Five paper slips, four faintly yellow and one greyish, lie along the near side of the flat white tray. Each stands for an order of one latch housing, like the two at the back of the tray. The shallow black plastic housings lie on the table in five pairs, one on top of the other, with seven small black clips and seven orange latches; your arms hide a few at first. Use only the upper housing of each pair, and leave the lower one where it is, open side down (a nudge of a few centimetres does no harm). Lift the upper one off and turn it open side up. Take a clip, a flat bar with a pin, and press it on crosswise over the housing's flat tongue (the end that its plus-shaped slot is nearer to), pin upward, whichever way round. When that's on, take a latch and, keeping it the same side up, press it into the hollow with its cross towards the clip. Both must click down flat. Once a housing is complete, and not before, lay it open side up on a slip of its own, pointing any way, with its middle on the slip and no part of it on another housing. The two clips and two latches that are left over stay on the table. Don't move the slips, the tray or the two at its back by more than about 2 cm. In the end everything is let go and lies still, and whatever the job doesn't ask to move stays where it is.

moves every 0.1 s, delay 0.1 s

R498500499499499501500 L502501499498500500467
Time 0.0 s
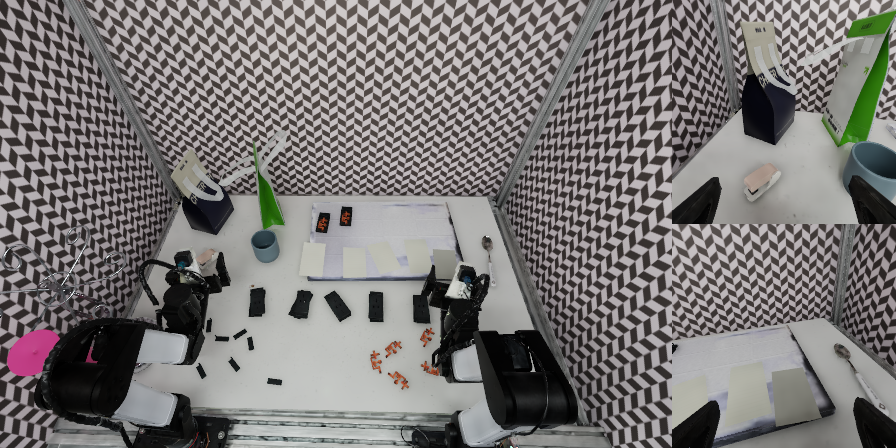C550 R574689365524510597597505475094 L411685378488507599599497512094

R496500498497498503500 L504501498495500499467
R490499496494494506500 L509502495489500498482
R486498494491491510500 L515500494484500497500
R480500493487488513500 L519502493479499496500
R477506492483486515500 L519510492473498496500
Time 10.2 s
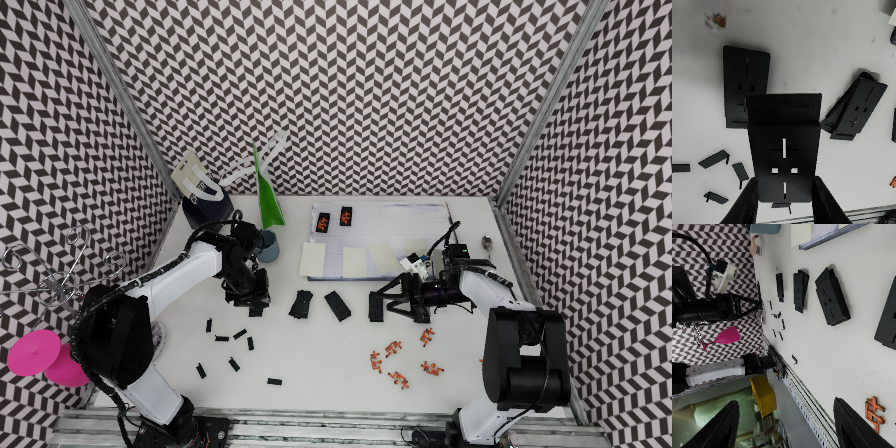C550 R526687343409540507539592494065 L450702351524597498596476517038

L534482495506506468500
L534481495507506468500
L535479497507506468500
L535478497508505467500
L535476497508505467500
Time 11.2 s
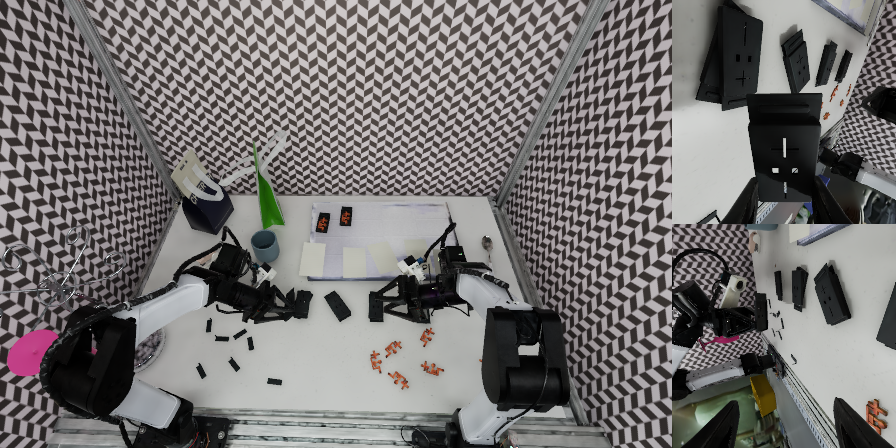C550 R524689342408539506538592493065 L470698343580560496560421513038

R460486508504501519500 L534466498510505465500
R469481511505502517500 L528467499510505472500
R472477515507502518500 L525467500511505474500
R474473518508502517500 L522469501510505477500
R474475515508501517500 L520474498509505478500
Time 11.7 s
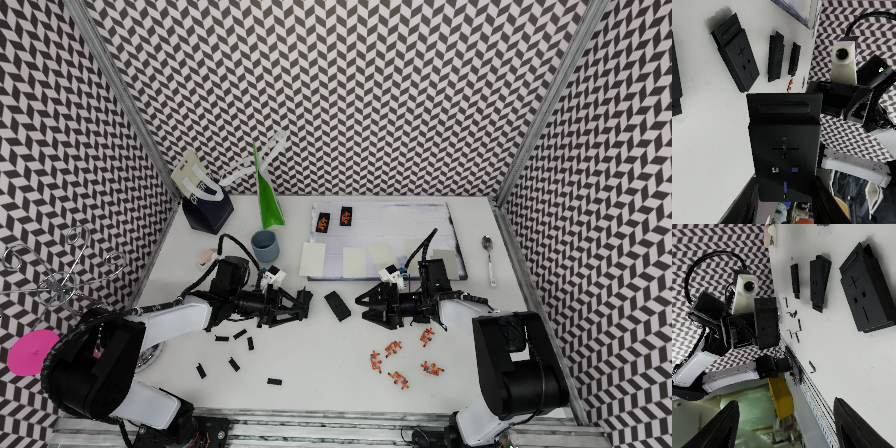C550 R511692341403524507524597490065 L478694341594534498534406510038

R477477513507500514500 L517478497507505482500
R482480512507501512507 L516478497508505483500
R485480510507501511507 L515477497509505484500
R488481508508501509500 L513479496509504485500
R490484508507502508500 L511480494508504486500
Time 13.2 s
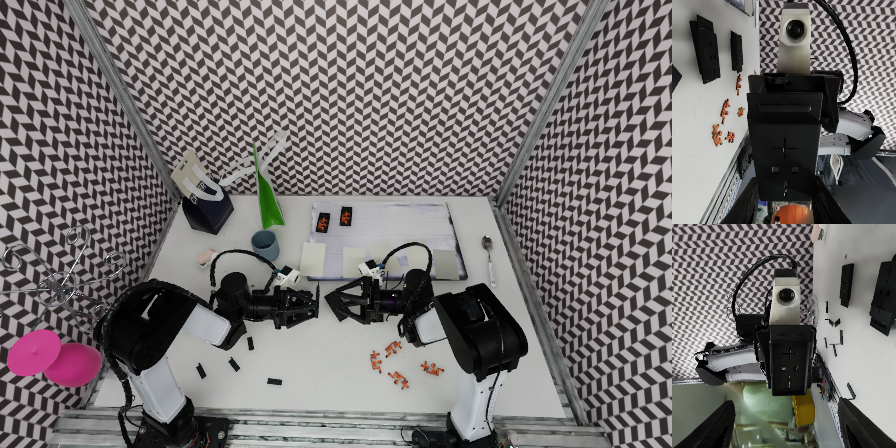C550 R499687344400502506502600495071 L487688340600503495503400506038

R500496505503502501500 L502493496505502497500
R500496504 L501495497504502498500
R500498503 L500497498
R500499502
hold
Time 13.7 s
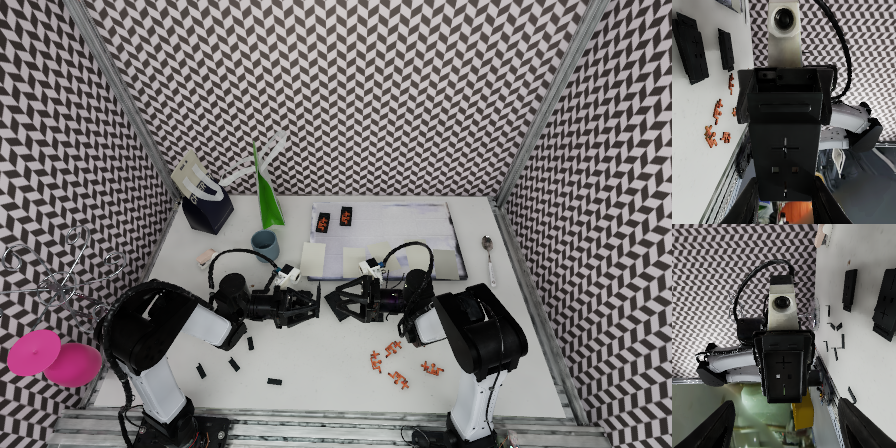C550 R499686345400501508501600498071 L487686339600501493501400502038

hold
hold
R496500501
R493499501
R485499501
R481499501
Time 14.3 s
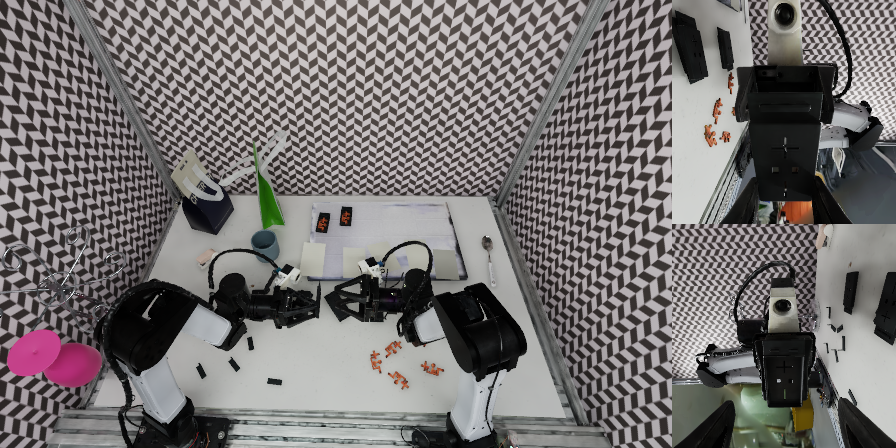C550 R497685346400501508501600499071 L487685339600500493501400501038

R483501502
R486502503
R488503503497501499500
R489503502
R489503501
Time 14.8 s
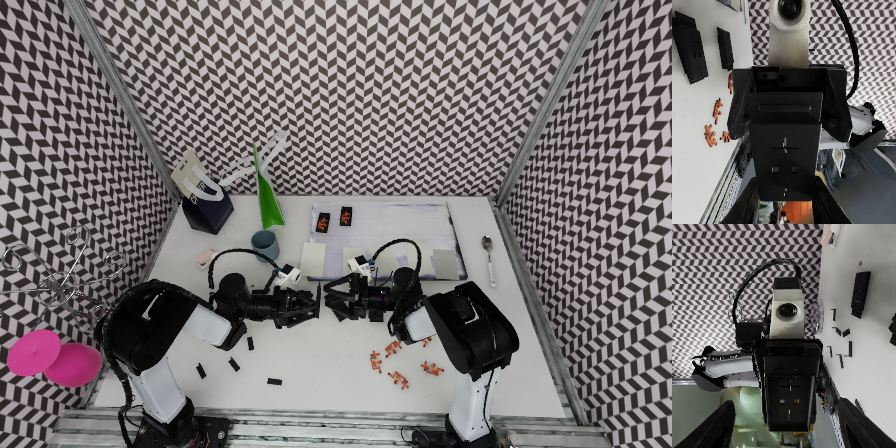C550 R491684346400500507500600500071 L487686339600501493501400501038

R490504501
R491503501
R491503501
R493503501
R495503501
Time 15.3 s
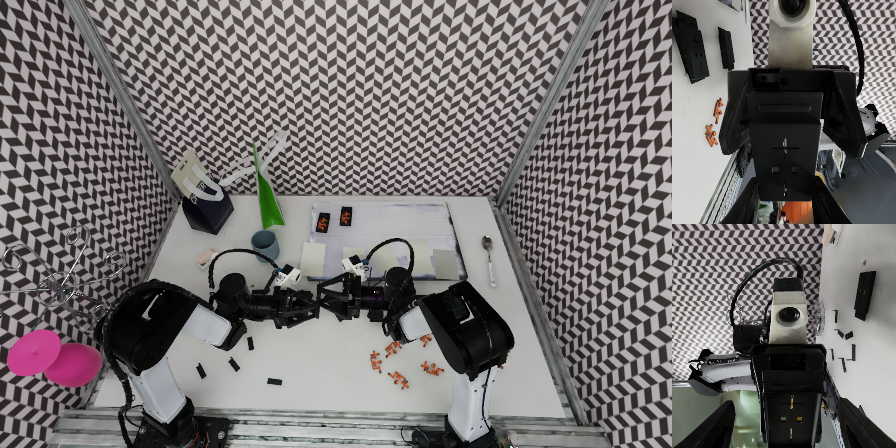C550 R487684346400500508500600499071 L487686339600501493501400502038

R497503500
R498503500
R499503500
R499503499
R499503499
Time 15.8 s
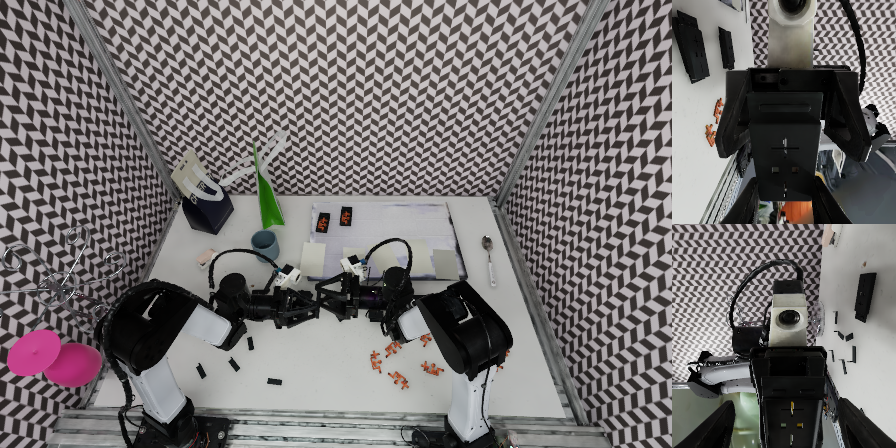C550 R487685347400501508501600499071 L487686339600501493501400502038

R499503499
R499502499
hold
hold
hold
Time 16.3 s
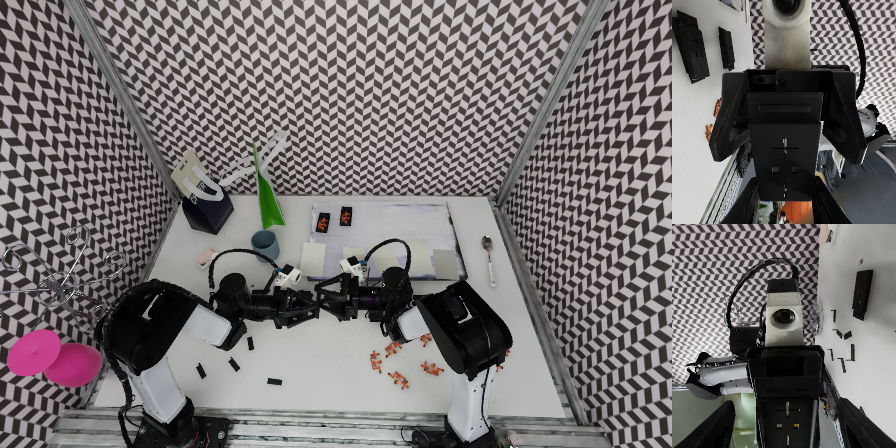C550 R487685347400501508501600497071 L487686339600501493501400502038

hold
R500499500501500500495
R500500500501500500495
R500499500501500500494
R500499500501500501494
R500499500501500500494
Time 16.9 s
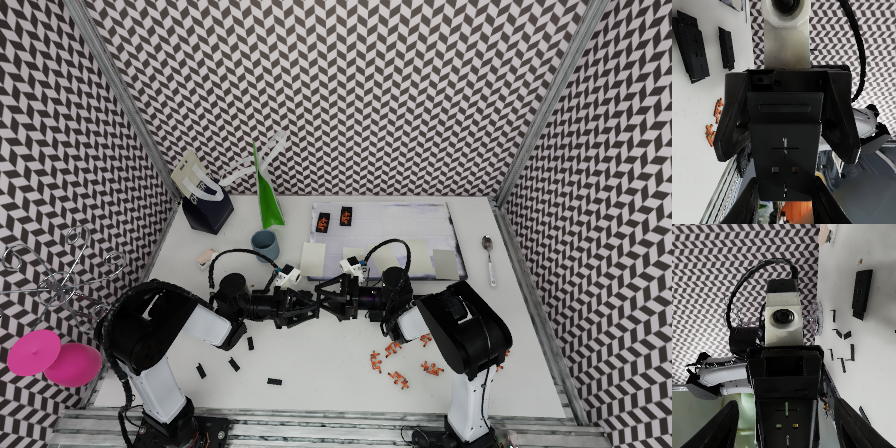C550 R487685347400502508501600497064 L487686339600501493501400502038

R500499500501500500494
R500499500501500501494
R500499500501500501494
R500499500501500501494
R500499500500500500494
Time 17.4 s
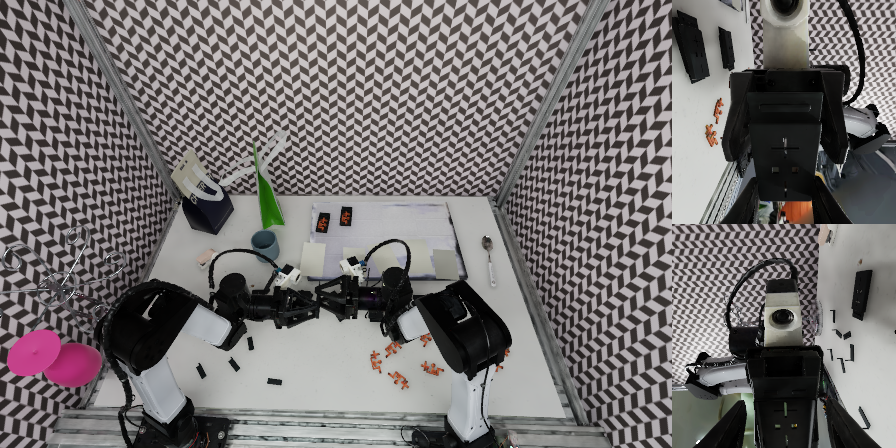C550 R487686347400501508501600497053 L487686339600501493501400502038

R500499500500500500494
R500499500500500500494
R500499500500500500494
R500499500500500500494
R500499500500500500494
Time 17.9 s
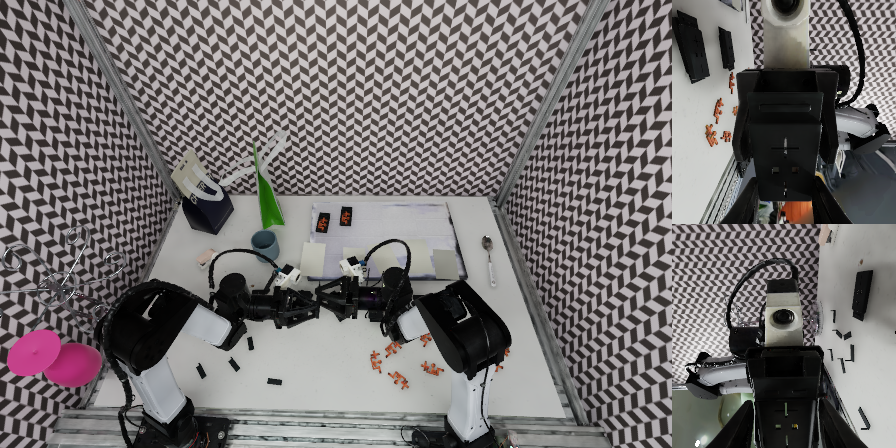C550 R486686347400501508501600498042 L487686339600501493501400502038

R500499500500500500494
R500499500500500500494
R500499500500500500494
R500499500500500500495
R500499500500500500507
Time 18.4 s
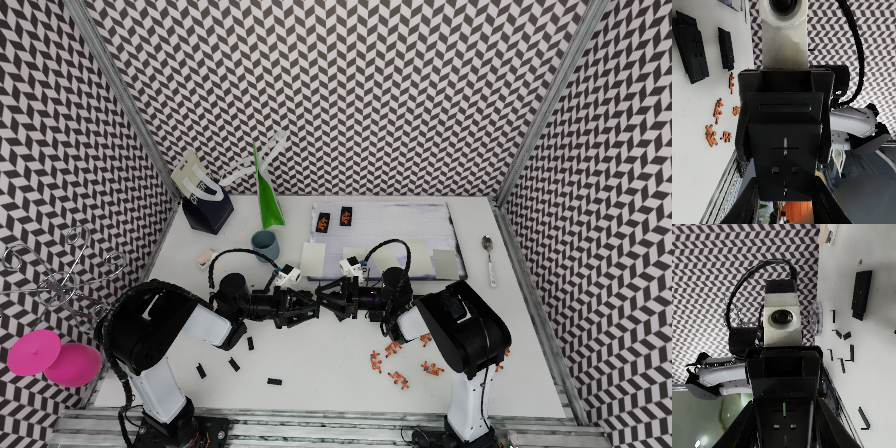C550 R487686347400501508501600497038 L487686339600501493501400501038

L500500500500500500524
L500500500500500500524
L500500500500500500514
hold
hold
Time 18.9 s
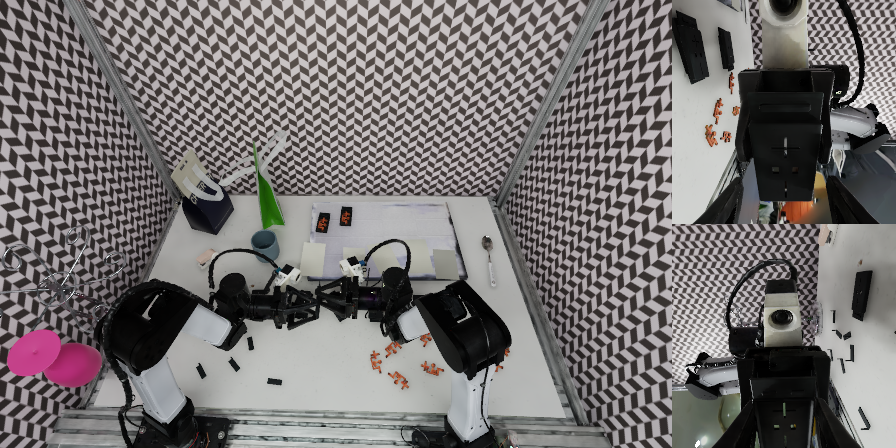C550 R486686347400501508501600497038 L487686339600501493501400501061

hold
R504499500 L496500500
R508499499 L492500500
R515500499501500499500 L482500500
R522501497501499498500 L473501499
R521504494504496494500 L467502496499500503500
R517509491506493490500 L466502492500501505500
R510514487508489484500 L471503488500502511500
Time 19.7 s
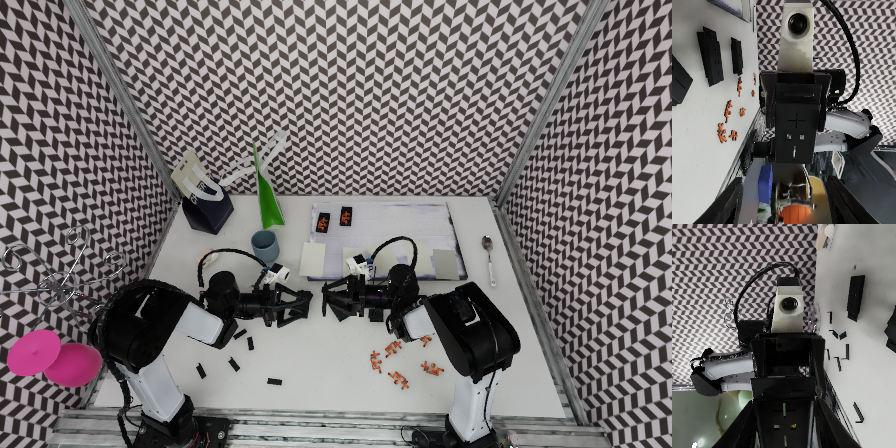C550 R491685347400504508504600499038 L479687342600503496503400503061

R507518486509487480500 L475509486499501517500
R507521486510486478500 L480517484495501522500
R510528481508486476500 L480525484492499526500
R512534477506486474500 L477530483490497530500
R513534475506486473500 L475531481490496533500
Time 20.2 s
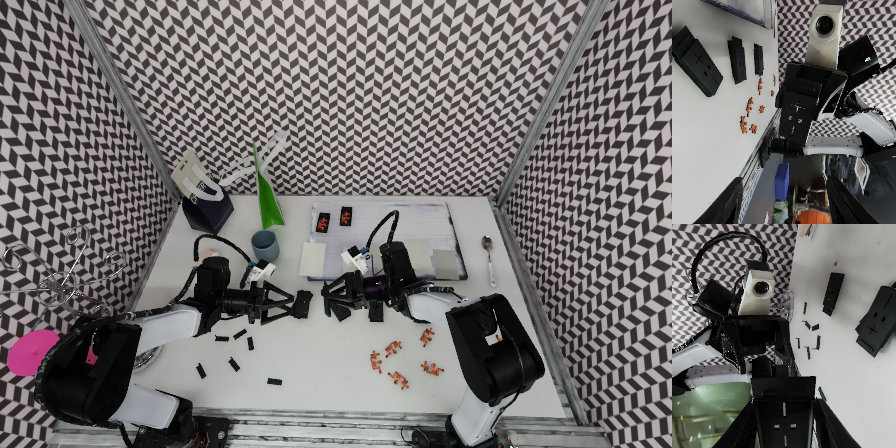C550 R492687347404526498526595517038 L472687342598520499520402500061

R513531475507485474500 L474529480491496533500
R512530475507485474500 L474528480491496532500
R512531476506485474500 L474526482492496531495
R513533478506485474500 L475522484493496530495
R513533480506486473500 L475518487494496530494
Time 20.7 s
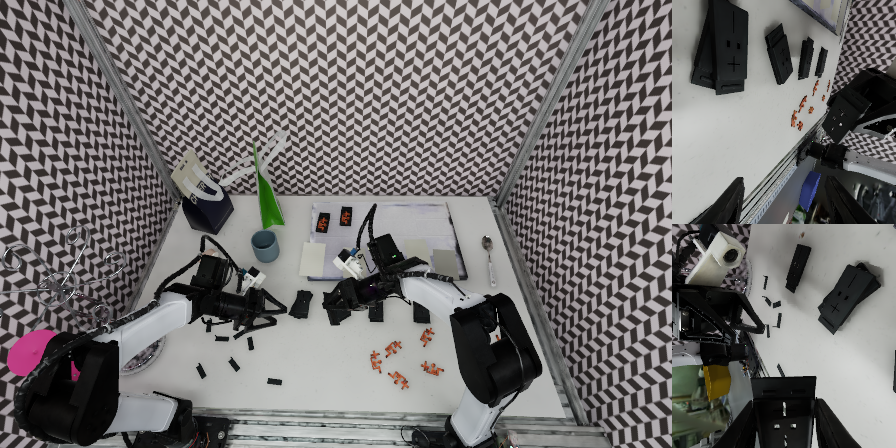C550 R493692342417555490548580535038 L463696339584555502554417509058

R513531481506486473500 L476517487495496529494
R513529483506486474500 L476516487495496529494
R514528485507487474500 L475516487495496529494
R515527486507487474500 L475515488495495530494
R515527486507487473500 L475514490496494530494
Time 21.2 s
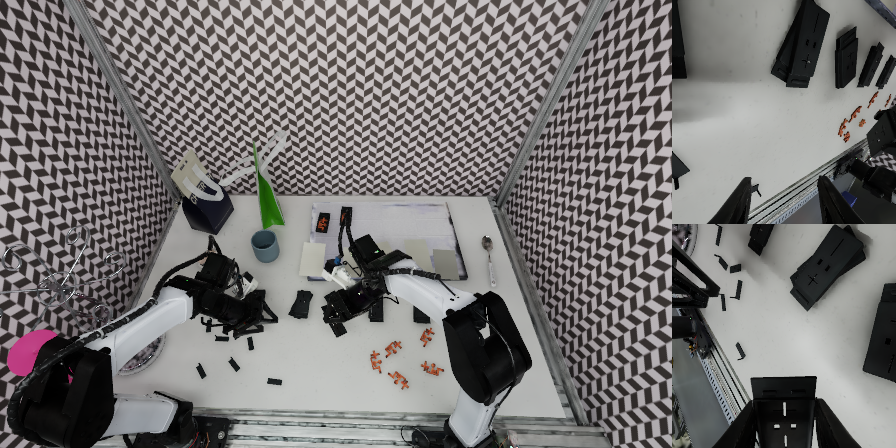C550 R495699338439578487562557553038 L456702336560580502579440514048

R515526487507488473500 L474514490495493530494
R515526488507488473500 L472515490495492530494
R516525488507488473500 L471516491494491530494
R517524489507488473500 L471516490494491530500
R517523490508488473500 L472514490495492529500
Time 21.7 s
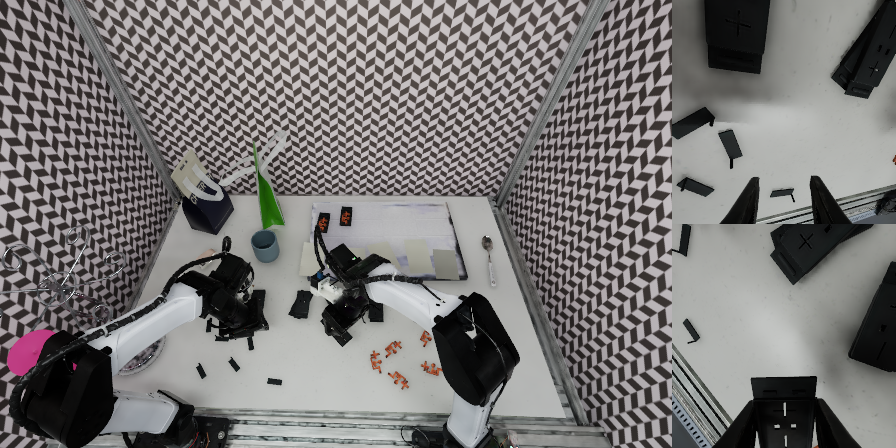C550 R496705334466594491565530570038 L449707335530595502594470519037

R518523490508489473500 L473512491496492527500
R517522492507490475500 L476508492497493522500
R517521493505491477500 L480505493497494518500
R515523496503494483500 L485502493497495512500
R514524497501497488500 L489500494498497508500
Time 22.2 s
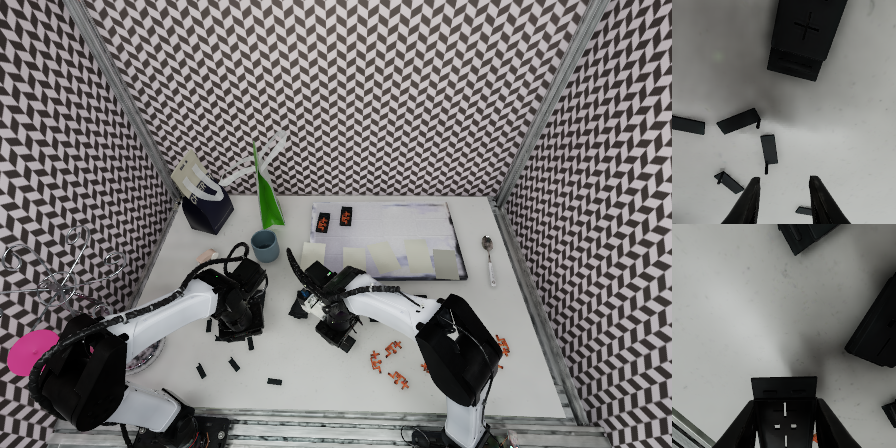C550 R497710331491600501559505580038 L444711334506600501597494525037

R513524496499498491500 L491499493498497506500
R512522494497499493500 L492499493498498505500
R511523493496499493500 L493499493498498504500
R510522492496499494500 L494498493498499504500
R510522492496499495500 L495498493498499503500
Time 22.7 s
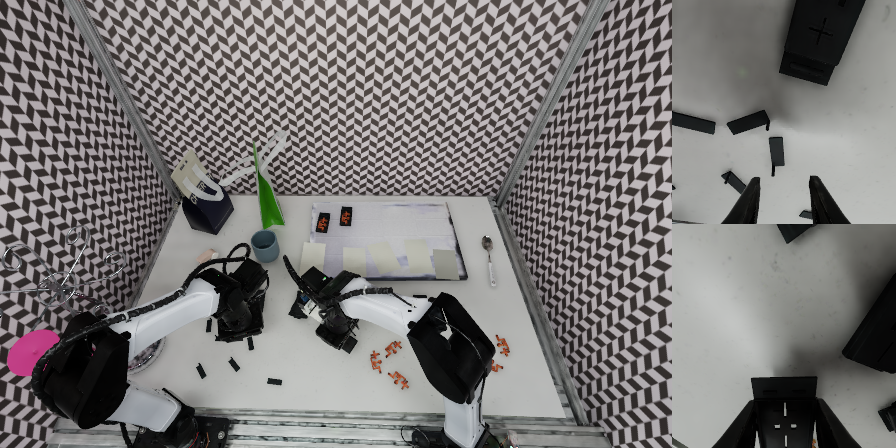C550 R498714332497600504558499581038 L442712334502600501596498526037

R510522491495499495500 L497498495
R509522491495499495500 L498498498
R509521492495499495500
R510520491495499495500
R510518490495499495500 L501499501
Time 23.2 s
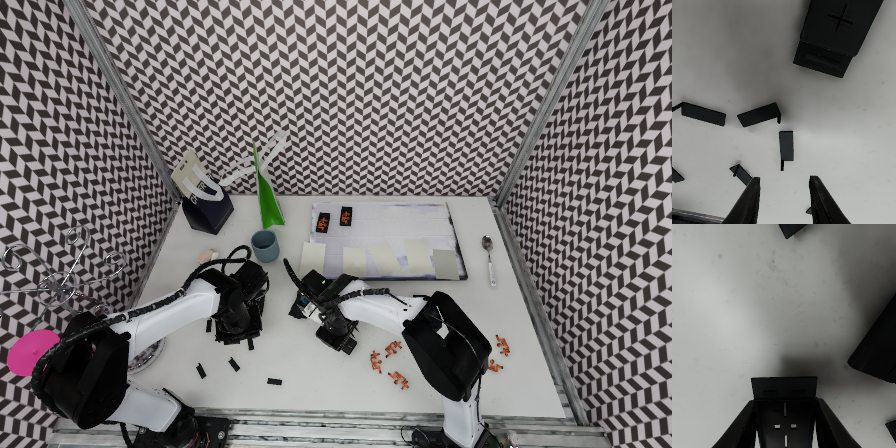C550 R498717332497600504558499581038 L441712332499600499596501527037

R510516490495499495500
R510515490495499495500
R511514490495499495500
R511514490495499494500
R511514490495499494500
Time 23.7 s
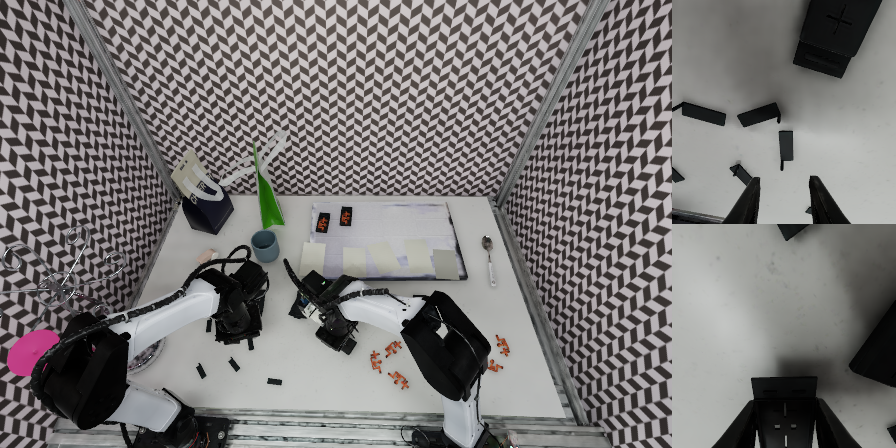C550 R498718332497600504558499581038 L441711332500600499596501527037

R510512491495499495500
R507508493497499497500
R504502496
R502500498
R502500498
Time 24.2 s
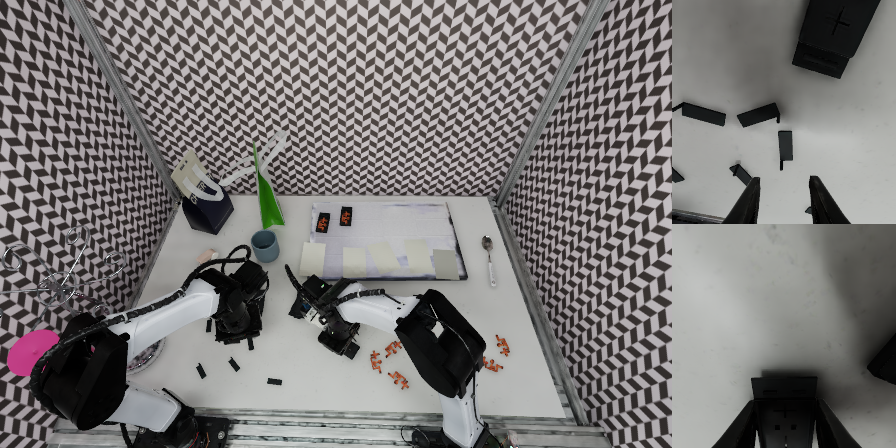C550 R500721331500600501557499582038 L441711332500600499596500527037

R502500498
R502500498
R502500498
R502500498
R502500498
R502500498
R502500498
R502500498
R502500498
R502500498
R502500499
R502500499 L500504499500499500500
R502500499 L500508499500497500500
R502500499 L500514499499496500500
R502500499 L500517498499496501500
R502500499 L500517498499497501500
L500518498
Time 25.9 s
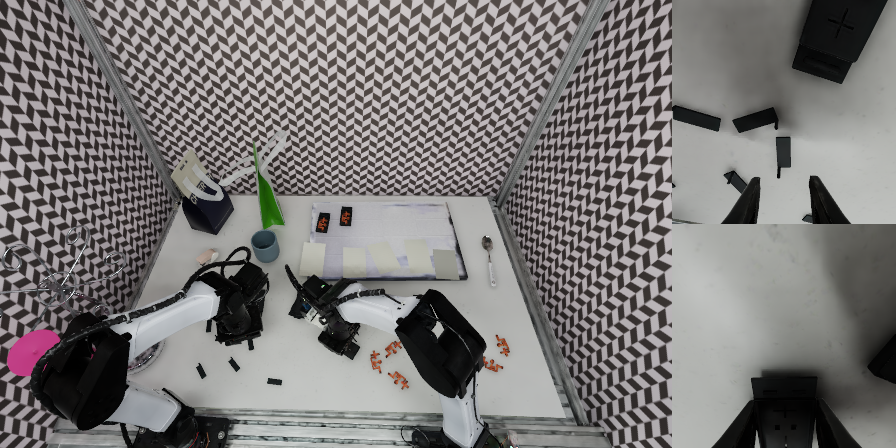C550 R500721330500600501557499582038 L441713333501600501596499530037

L499517499
L499515499
L499515499
L498515498
L498514498
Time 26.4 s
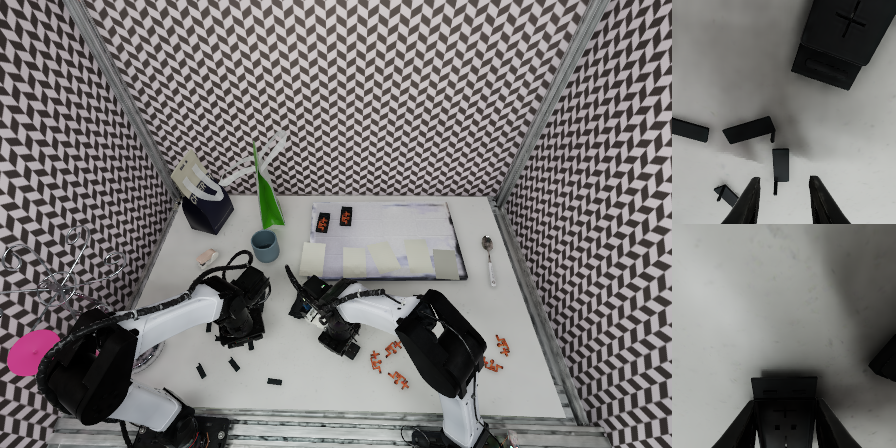C550 R501721330500600500557500582038 L442717333501600501595498530037

L498513497498499502500
L498510498
L497509497497499502500
L497508497497499502500
L497508497497499502500
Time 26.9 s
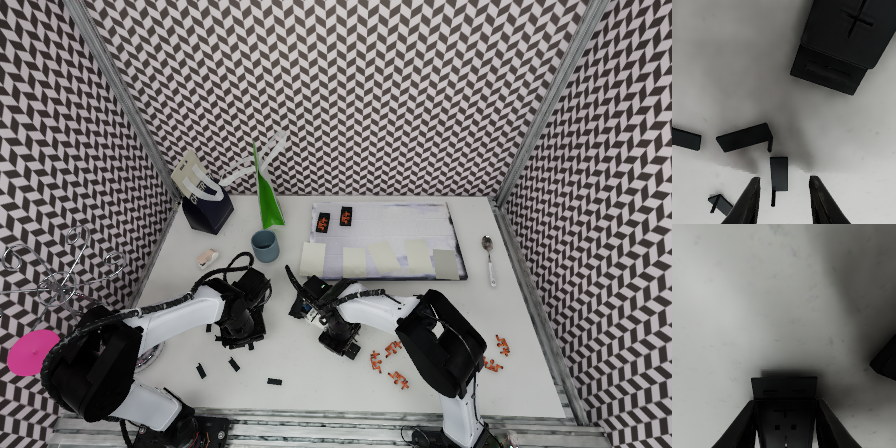C550 R501721330500600500557500582038 L442719333501600502595498531037

L497507497497499502500
L497507497497499502500
L497506497
L498503498
L498501499
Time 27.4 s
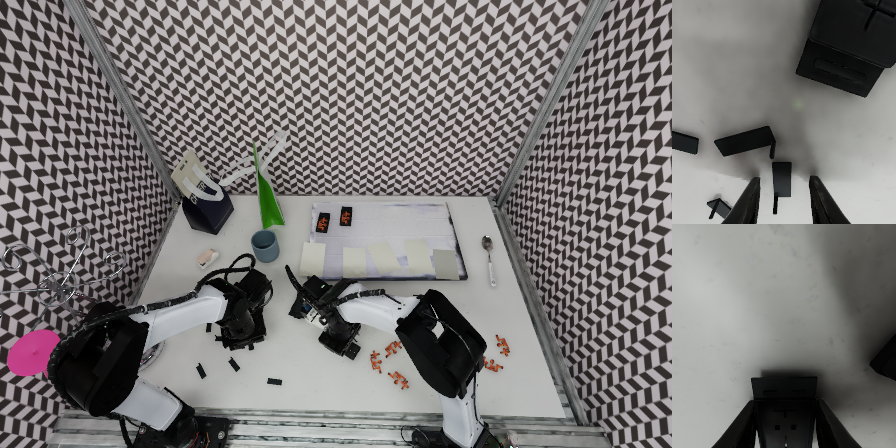C550 R501721330501600500557500582038 L442721332500600499595500531037

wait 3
R499500500500500500504 L499503499
L499505499
R499500500500500500516 L500505500500500500494
R499500501500501500516 L500504500501500500494
R499500502501501500511 L499503500500500500489
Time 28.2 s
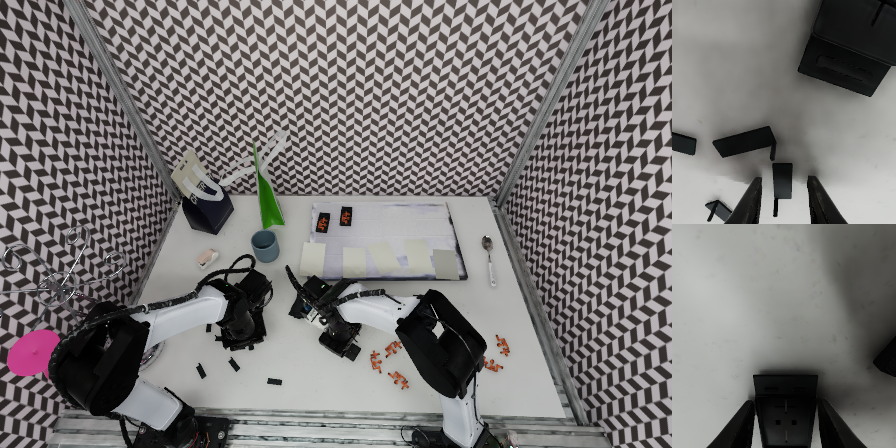C550 R501721329501600499557500582048 L442721332500600499595500531033

R497500504 L498503499500500501489
R496500504 L497503499500500501489
R496500504 L498503499500501501489
R496500504 L498503499500500501490
R496500503 L498503499500500501492
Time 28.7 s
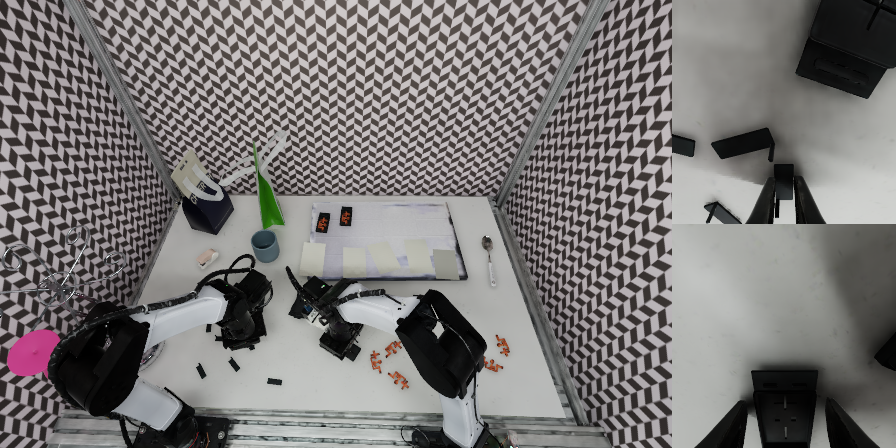C550 R502721329502600499557500582053 L442721333500600500595500531014

R496500503 L498503499499500501494
R496500503 L498503499499500501495
R497500502 L498503498499500501495
R498496501 L499499498499501501504
R498492501 L499495498
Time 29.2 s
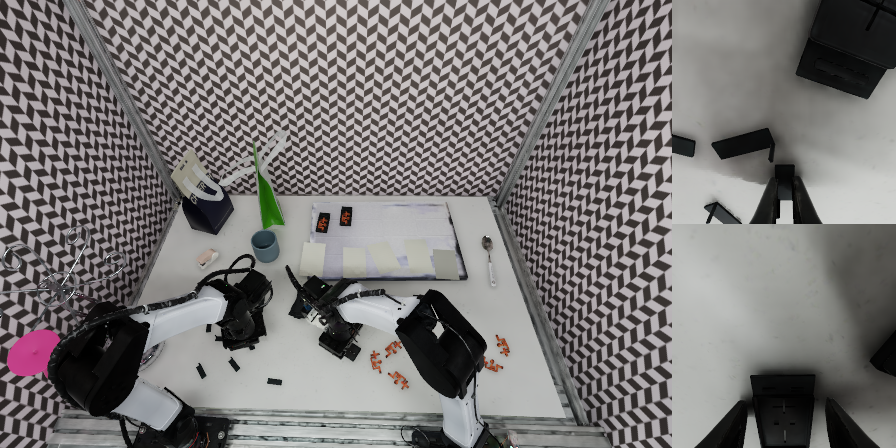C550 R501721330501600500558499582053 L442721333500600500595500531012

R499480500 L498483499
R498468500 L498470499
R502459500500499501500 L502459500500502500500
R507454498 L507450504502503499500
R521460494501497501500 L515458503502507499500
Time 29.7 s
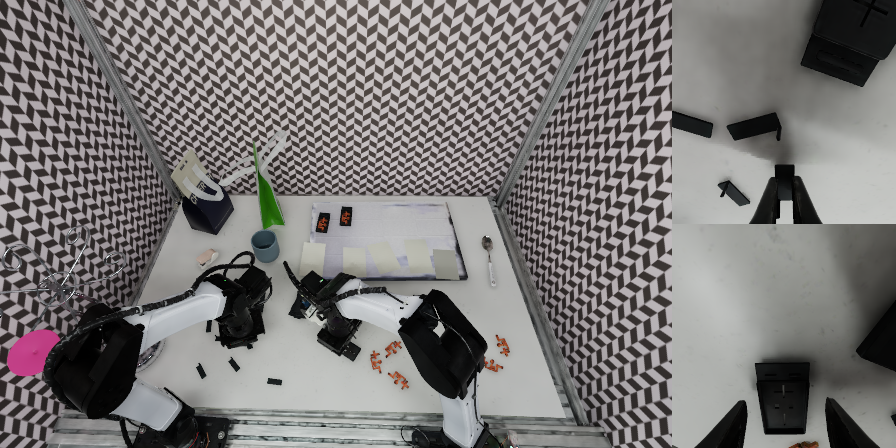C550 R501716330502600499558500582053 L442716332499600498595502531012

R531467491501495501500 L521468499501512500500
R541480489500493501494 L527482497500515500500
R548491487499492500494 L530490498500517501500
R544496488499491500494 L530495501500517500500
R541496489500490501500 L532495503501518500500
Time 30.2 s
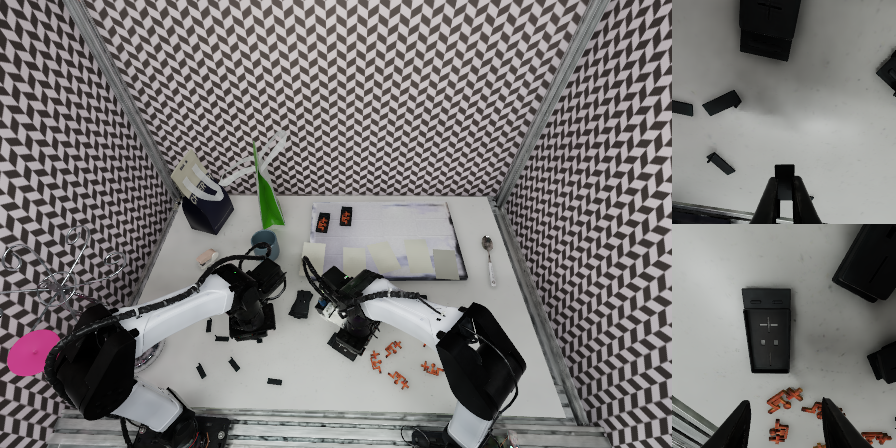C550 R514709326502600499555500583047 L451708332499600498599501517012

R539495491502489502500 L534494505502518499500
R541496491503489503500 L537493506502519498500
R529495495503491503500 L528493505502515498500
R528496495502490503500 L528493506502515498500
R531497495502490502500 L531494505502516498500
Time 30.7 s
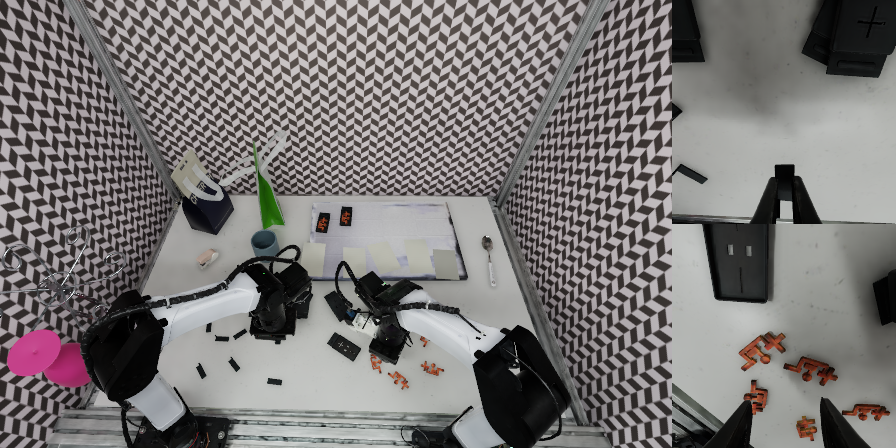C550 R530710321503600499549500587046 L462710332498600498600502497012

R540499491501489502500 L537494506502519498500
R530497493502491502500 L529494504502515498500
R529497493502490502500 L530494504502516498500
R532499491501489502500 L534494505502518498500
R536500489501489502500 L539495505502520498500
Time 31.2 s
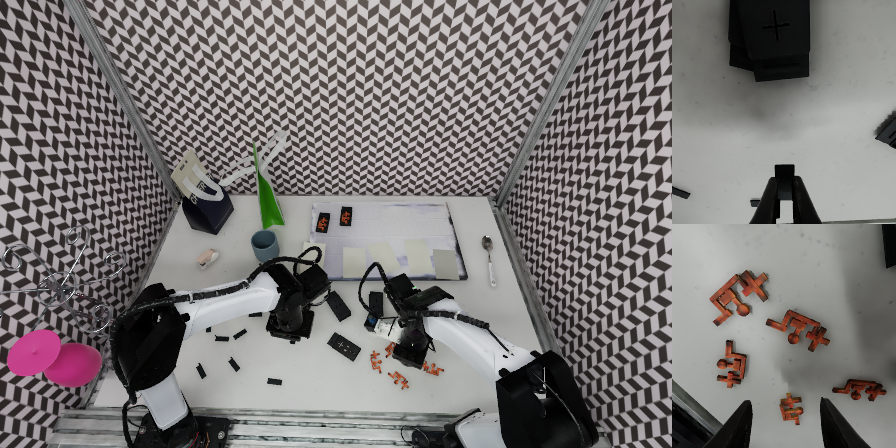C550 R543711319502600499543500590046 L472711332498600498598502480012

R532499491501490502500 L539495504501521498500
R523498492501489502500 L533495502501519499500
R518498492500489501500 L530494502501517499500
R514498492500491501500 L523494501501514499500
R510498493500493501500 L519493501500512499500
